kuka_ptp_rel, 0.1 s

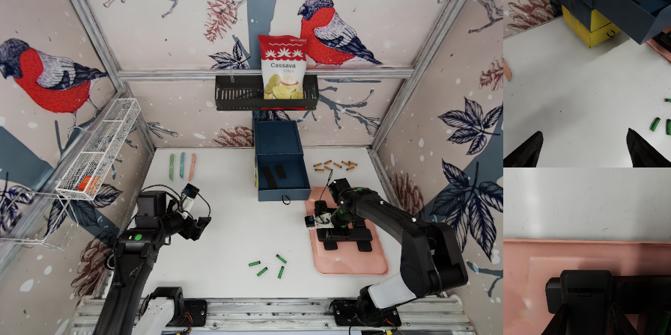R joints 13 88 55 -53 -7 -78, 253 -227 58, 2 14 -99, 100 0 2, 42. L joints 0 46 47 -46 27 24, 243 229 217, 62 -44 -65, -57 -82 0, 80. Camera -116 53 880, 64 1 -77, 0 -100 -1

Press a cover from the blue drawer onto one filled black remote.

R: PTP_REL {A1 0.01, A2 -0.14, A3 0.52, A4 -0.62, A5 0.00, A6 0.00}
R: GRIP(42.3)
L: GRIP(80.4)
